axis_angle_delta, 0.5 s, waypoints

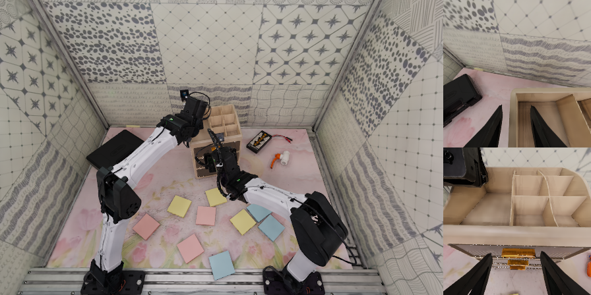R 414 -43 208, 91 21 -35, 23 -97 0, 73. L 529 77 277, 84 20 -51, 22 -98 -2, 44. Camera -114 -55 872, 64 0 -77, 0 -100 1

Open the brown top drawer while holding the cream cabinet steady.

right position: 0.0 0.0 0.0; rotation: -0.57 0.14 0.81 0.4; gripper: 7.2
left position: 0.1 -0.1 -0.3; rotation: -0.68 0.72 -0.11 0.3; gripper: 4.4
